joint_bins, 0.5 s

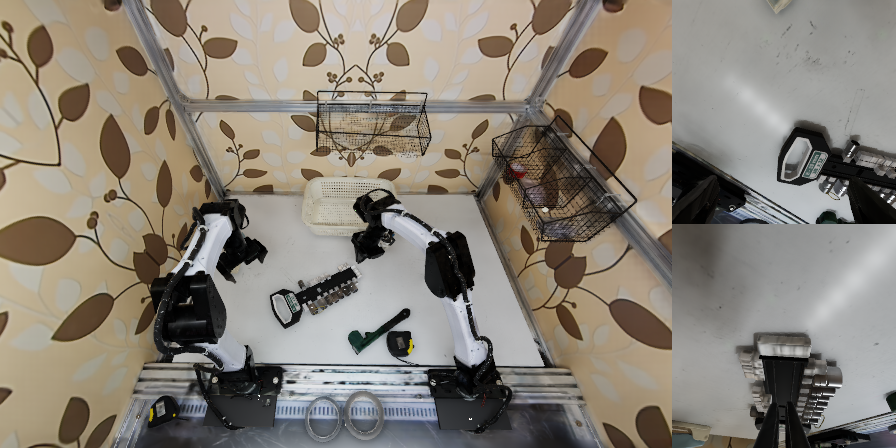R joints 31 132 115 -71 -19 91, 357 -23 78, -15 29 -94, -86 -51 -2, 4. L joints 5 93 81 -83 1 -41, 272 324 156, -5 -2 -100, 72 -69 -2, 89. Camera -137 43 890, 62 2 -78, 1 -100 -1

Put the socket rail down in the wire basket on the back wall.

127 128 127 128 127 128 8 128 128 128 128 128 128 248
